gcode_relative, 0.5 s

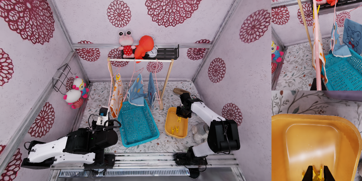R 287 -292 90, 17 -4 -98, -31 -95 -1, 18. L 168 214 344, 96 -10 -27, -14 -98 -15, 3. Camera -129 63 896, 64 0 -76, -1 -100 0

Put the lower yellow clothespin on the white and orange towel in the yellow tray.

T1 G91 G1 X-4.2 Y-3.1 Z-31.9 A0.1 B2.2 C0.0 S12.7
T2 G91 G1 X0.0 Y0.0 Z0.0 A0.0 B0.0 C0.0 S0.0
